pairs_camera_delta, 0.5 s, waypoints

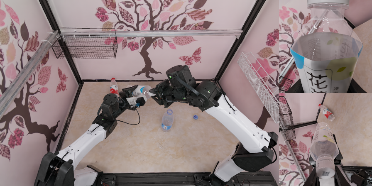R 60 3 644, -59 0 81, 37 89 28, 29. L -4 -5 739, 67 -55 49, 42 83 36, 59. Camera 874, -1 -65 -76

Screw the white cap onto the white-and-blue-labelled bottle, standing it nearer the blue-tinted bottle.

R: position x=+7 y=-5 z=-6 rotation rx=-4.1 ry=+0.6 rz=+7.7 grip=-4 | L: position x=-3 y=-2 z=+0 rotation rx=+0.1 ry=-1.0 rz=-1.0 grip=-40
